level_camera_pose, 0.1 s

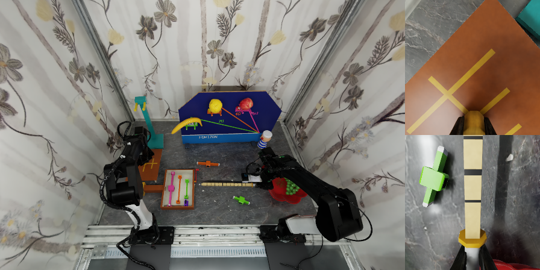R 296 827 336, -18 98 0, 0 0 100, 14. L -314 817 461, -18 98 12, 69 4 72, 22. Camera 912, 1 78 63, 100 -1 0
R574707334482598500500500600014 L421704365482598512569504572022

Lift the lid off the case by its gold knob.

R574707334482598500500500600000 L419705371482597516570502571000
